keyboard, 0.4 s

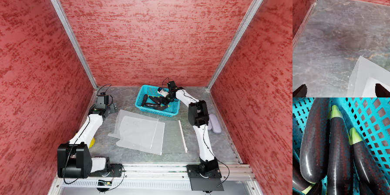R 155 838 654, -34 88 33, 63 -5 78, 48. L -279 707 484, -18 73 66, 97 1 25, 91. Camera 880, 0 77 64, 100 0 0

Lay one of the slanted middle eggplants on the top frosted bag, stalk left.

R> f12 s2 k1
